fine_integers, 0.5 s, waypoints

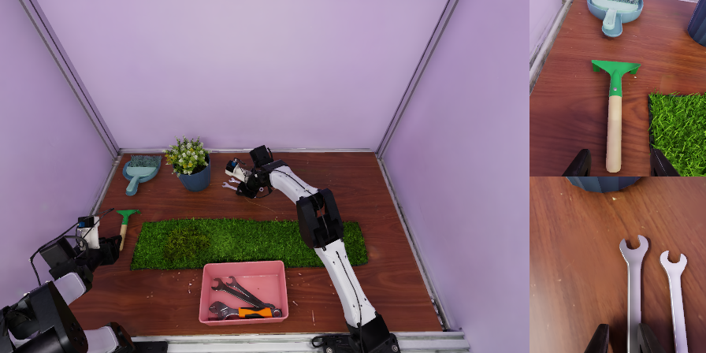R 533 25 19, 23 58 -78, 91 -42 -4, 21. L 304 419 78, 84 -3 -54, 3 -99 10, 46. Camera -108 -41 859, 64 -3 -76, -3 -100 1
53290,2488,1916,-22424,-14068,-7484,2126,30410,41870,7806,26949,1215,14628,4596

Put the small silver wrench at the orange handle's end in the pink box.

53924,2781,3127,-22160,-14131,-8046,2146,30410,41860,7805,26989,1254,14633,4612
